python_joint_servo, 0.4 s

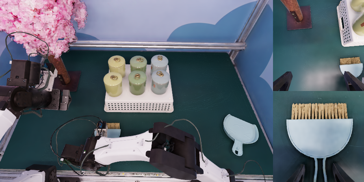R joints 82 129 97 -51 31 80, 146 128 15, 51 0 -86, 1 -100 0, 48. L joints -3 58 59 -56 0 0, 258 292 210, 56 -3 -83, -5 -100 0, 93. Camera -104 -6 751, 60 1 -80, 2 -100 0
right.servo_j([1.436, 2.254, 1.701, -0.888, 0.537, 1.395])
right.gripper.move(0.048)
left.servo_j([-0.050, 1.021, 1.030, -0.986, -0.003, -0.002])
left.gripper.move(0.093)

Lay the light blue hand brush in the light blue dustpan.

right.servo_j([1.434, 2.269, 1.672, -0.856, 0.525, 1.377])
right.gripper.move(0.043)
left.gripper.move(0.094)
